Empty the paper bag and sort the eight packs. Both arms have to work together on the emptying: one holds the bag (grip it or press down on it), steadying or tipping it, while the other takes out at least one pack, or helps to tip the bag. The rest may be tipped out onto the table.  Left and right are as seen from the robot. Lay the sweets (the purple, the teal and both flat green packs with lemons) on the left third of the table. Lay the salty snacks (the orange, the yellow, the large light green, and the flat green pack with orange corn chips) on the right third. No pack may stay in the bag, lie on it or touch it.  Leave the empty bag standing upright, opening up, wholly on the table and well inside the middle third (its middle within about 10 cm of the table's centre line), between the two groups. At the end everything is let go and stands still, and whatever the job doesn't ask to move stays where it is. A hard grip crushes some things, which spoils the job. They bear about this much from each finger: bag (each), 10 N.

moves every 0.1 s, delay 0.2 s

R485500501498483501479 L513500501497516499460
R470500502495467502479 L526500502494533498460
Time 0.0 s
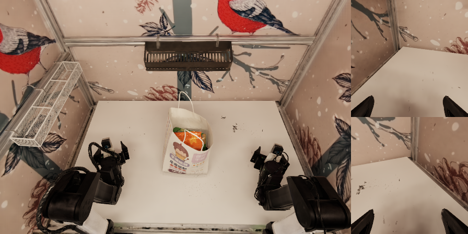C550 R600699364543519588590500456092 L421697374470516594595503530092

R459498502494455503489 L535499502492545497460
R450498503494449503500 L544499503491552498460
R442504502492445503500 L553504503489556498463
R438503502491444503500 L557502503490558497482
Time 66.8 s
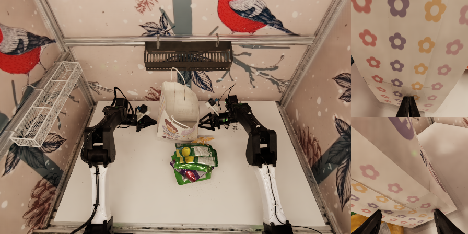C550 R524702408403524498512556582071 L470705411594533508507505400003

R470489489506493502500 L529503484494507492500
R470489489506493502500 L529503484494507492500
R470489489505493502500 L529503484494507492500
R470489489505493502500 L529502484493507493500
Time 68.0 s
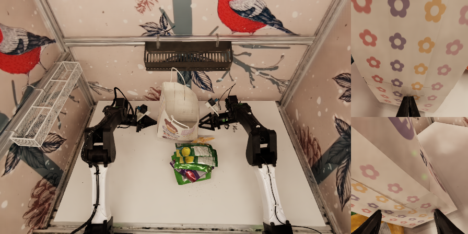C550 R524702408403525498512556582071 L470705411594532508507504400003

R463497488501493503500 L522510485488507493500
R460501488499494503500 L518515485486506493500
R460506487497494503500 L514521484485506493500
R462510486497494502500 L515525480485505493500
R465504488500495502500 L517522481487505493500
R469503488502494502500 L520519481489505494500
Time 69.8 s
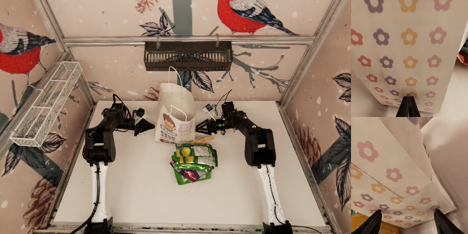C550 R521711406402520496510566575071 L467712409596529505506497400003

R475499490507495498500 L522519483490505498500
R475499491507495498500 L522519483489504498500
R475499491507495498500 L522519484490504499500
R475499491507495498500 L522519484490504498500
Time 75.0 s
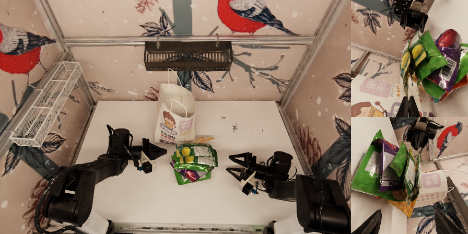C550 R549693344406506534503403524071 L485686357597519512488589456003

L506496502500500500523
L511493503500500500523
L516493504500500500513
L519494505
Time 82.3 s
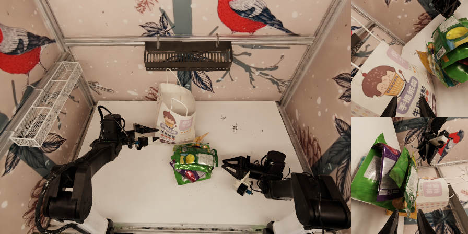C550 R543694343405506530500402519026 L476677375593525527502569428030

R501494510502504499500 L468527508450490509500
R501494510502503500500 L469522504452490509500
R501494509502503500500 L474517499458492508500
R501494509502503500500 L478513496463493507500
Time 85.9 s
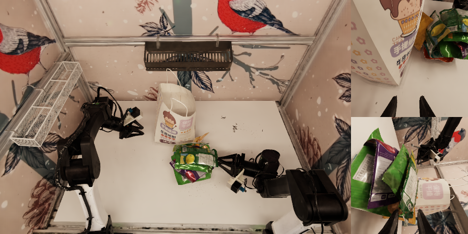C550 R538694346405506532499402518026 L458687385580559510514496401030

R489498510
R491498509
R492497509
R495497507
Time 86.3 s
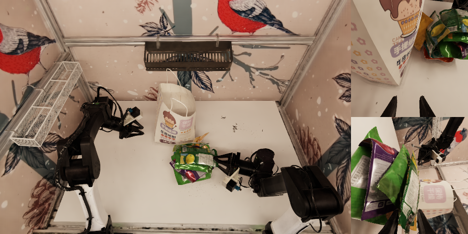C550 R534694348405507532499402518026 L458687385580559510514497401030

R498497506
R500497505
R500497504
R500497503
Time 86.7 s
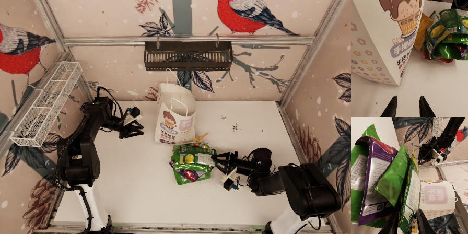C550 R532694349406507532499402518026 L458687385581558510514497401030

R500497503
R500497503
R500497502
R500498501
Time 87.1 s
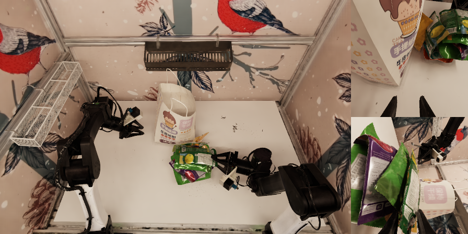C550 R532694349406507533499402518026 L458687385581558510514497401030

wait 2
R501498500
R502496499
R501494499
R501493499
R498493500
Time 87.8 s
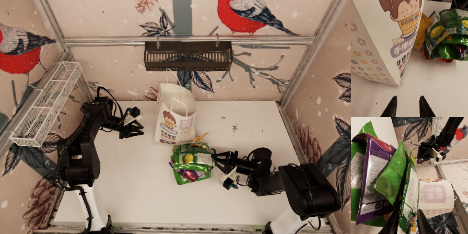C550 R532694350406506534500401517026 L458687385581558510514497401030

R496495500
R493497501
R492498501
R492499502
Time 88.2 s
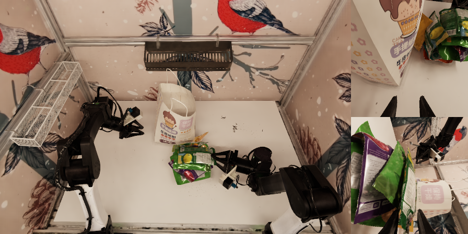C550 R531692350406506534500401516026 L458687385581558510514497401030

R493500503
R496501502
R498503501
R500504501
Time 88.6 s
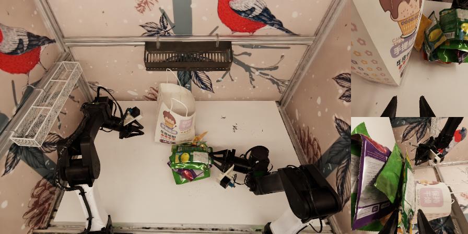C550 R529691351406505533500401515026 L458687385581558510514497401030

R500504500
R500504500
R500504500
R500504500
R500503500
R500502500
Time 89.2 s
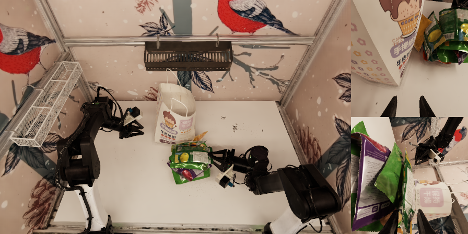C550 R529691351406506534500401515026 L458687385581558510514497401030

hold
hold
hold
hold
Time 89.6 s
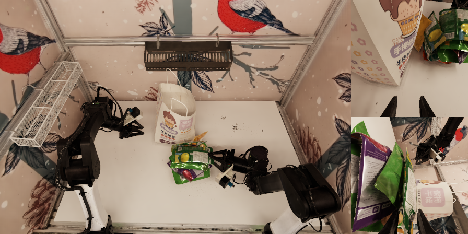C550 R529692351406506534499401517026 L458687385581558510514497401030

hold
R500500499500499500492
R500500499501499500492
hold
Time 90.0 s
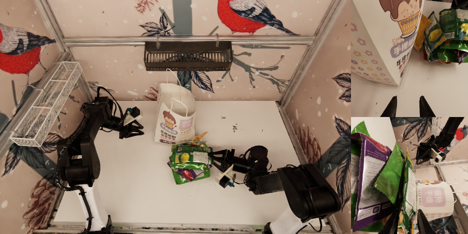C550 R529692351406507534499401517024 L458687385581558510514497401030

hold
hold
hold
hold
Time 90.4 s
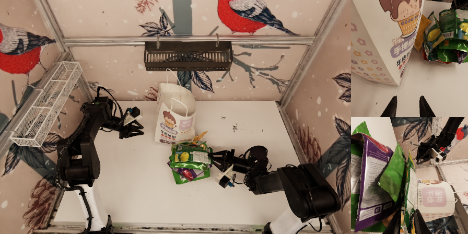C550 R529692351406507534499402517019 L458687385581558510514497401030

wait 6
R500499500500500500495
R500499500500500500495
hold
hold
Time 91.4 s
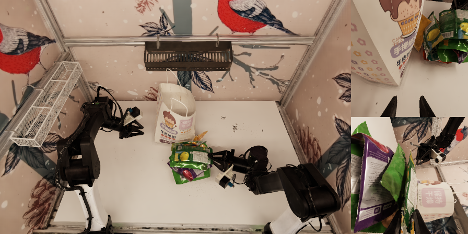C550 R529692351406506533499401517017 L458687385581558510514497401030

hold
hold
hold
hold
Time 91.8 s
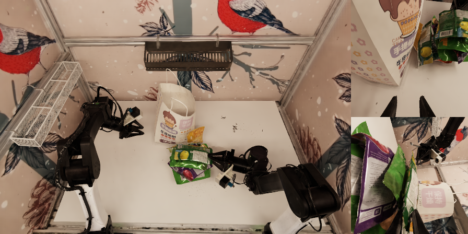C550 R529692351406506533499401517015 L458687385581558510514497401030

hold
hold
hold
hold
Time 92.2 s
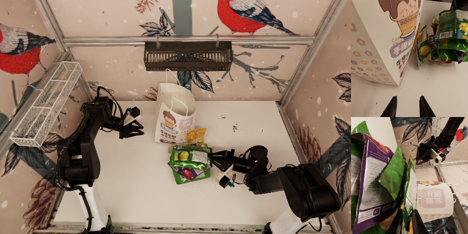C550 R529692351406506533499401516015 L458687385581558510514497401030

hold
hold
R500500499499500500504
hold
hold
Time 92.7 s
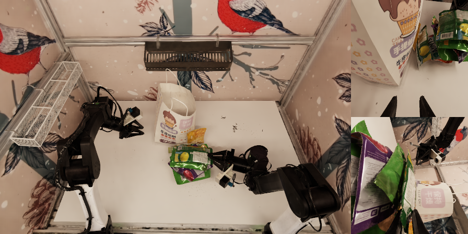C550 R529692351406506533499401516015 L458687385581558510514497401030

hold
hold
hold
hold
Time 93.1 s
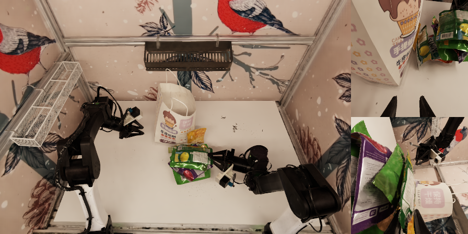C550 R529691351406506533499401516018 L458687385581558510514497401030

hold
hold
hold
R500501500500500500495
R500501500500500500495
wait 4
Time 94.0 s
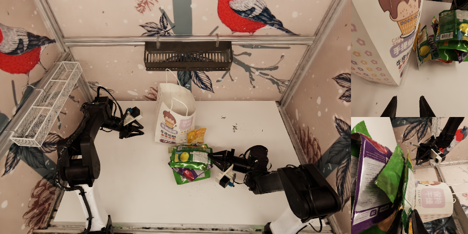C550 R529692351406506533499401516014 L458687385581558510514497401030

hold
hold
hold
hold
R500501500500500500504
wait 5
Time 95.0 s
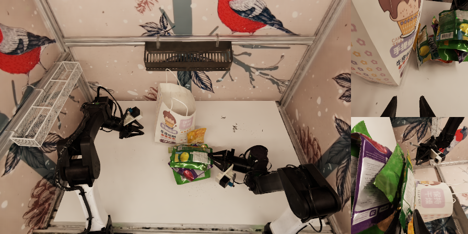C550 R529691351406506533499401516017 L458687385581558510514497401030

hold
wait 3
R500501500499500500494
R500501500499500500494
hold
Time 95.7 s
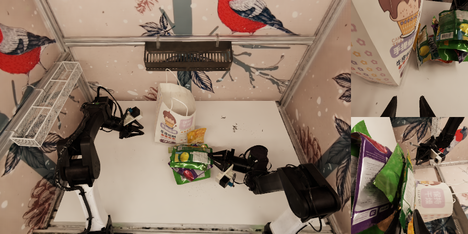C550 R529692351406506533499401516016 L458687385581558510514497401030

hold
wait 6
R500500500500500500504
hold
hold
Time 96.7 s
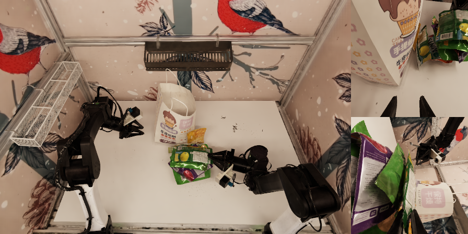C550 R529692351406506533499401517013 L458686385581558510514497401030

hold
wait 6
R500500500500500500494
R500500500500500500494
hold
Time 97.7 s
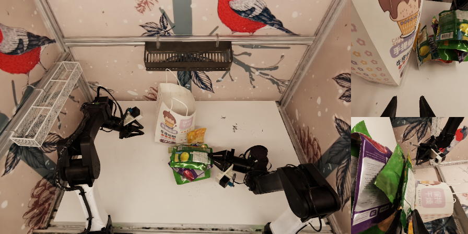C550 R529692351406506533499401517014 L458686385581558510514497401030

hold
hold
hold
hold
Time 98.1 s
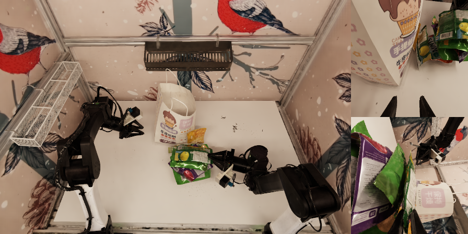C550 R529692351406506533499401517012 L458686385581558510514497401030

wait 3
R500498500
R500495500
R500491500502500499500
R500487500505500499500
R500482500508500500500
R500478502512500500500
R500475502515500500500
R500472502517500499500
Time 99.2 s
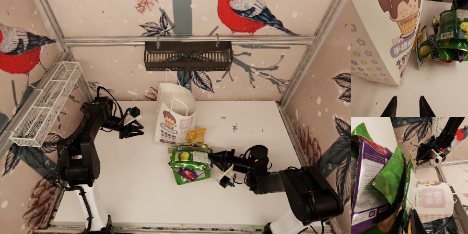C550 R529691350406507533499402517011 L458686385581558510514497401030

R500475503514500500500
R500479503512500500500
R499483504509500500500
R499483504509500500500
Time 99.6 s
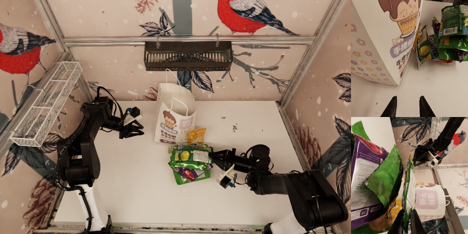C550 R529688350406506533497401510011 L458686385581558510514497401030

R499482504509500501500
R499481505509500501500
R500483504508500501500
R500488503506500501500
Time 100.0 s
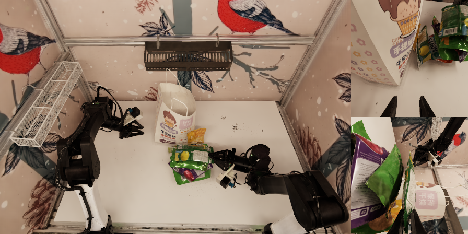C550 R529688350406506533497400509011 L458686385581558510514497401030

R500494501504500501500
R500498500
hold
hold
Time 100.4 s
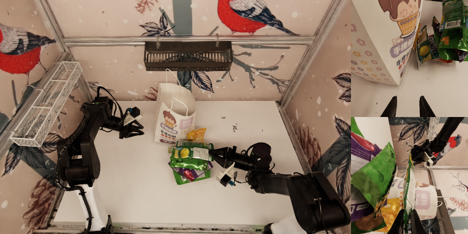C550 R529684351406503534497400503011 L458686385581558510514497401030

R500502500
R500503500
R500504500
R500504500
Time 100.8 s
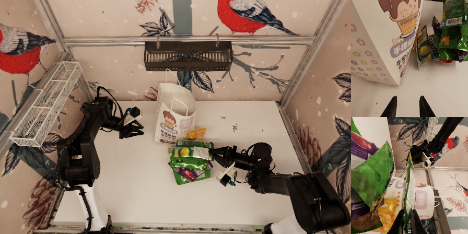C550 R529683351406502534498400500011 L458686385581558510514497401030

R500504500
R500503499
hold
hold
